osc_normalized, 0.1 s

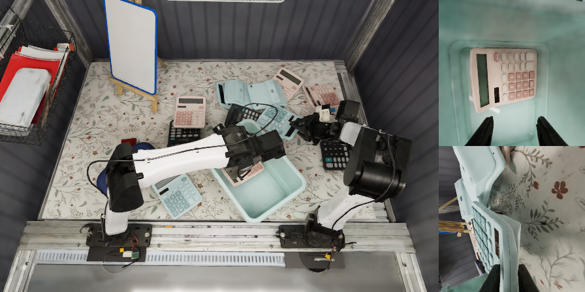R 373 -282 67, 50 66 -56, -33 -45 -83, 17. L 201 -78 146, 39 -6 -92, 53 -80 28, 43. Camera -126 -18 870, 46 1 -89, 1 -100 0

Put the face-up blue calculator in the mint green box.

[-0.028, -0.011, 0.122, -0.010, -0.006, -0.007, 1.00, 0.006, -0.007, 0.139, -0.118, 0.044, 0.007, 0.02]
